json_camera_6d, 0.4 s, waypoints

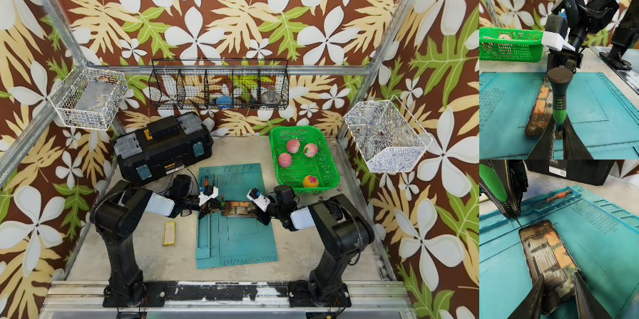R 54 204 944, -70 6 71, 49 -68 54, 38. L -69 190 906, 96 19 22, 1 74 -67, 10. Camera 886, 0 -63 -78
{"right": {"position": [0.054, 0.204, 0.944], "rotation": [-0.514, -0.730, -0.451, 0.490, -0.681, 0.544], "gripper": 0.038}, "left": {"position": [-0.069, 0.190, 0.906], "rotation": [0.286, -0.648, -0.705, 0.008, 0.738, -0.675], "gripper": 0.010}}

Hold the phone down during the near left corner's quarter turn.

{"right": {"position": [0.055, 0.185, 0.910], "rotation": [-0.526, -0.742, -0.416, 0.460, -0.660, 0.594], "gripper": 0.039}, "left": {"position": [-0.029, 0.116, 0.883], "rotation": [0.223, -0.638, -0.737, 0.147, 0.770, -0.621], "gripper": 0.000}}
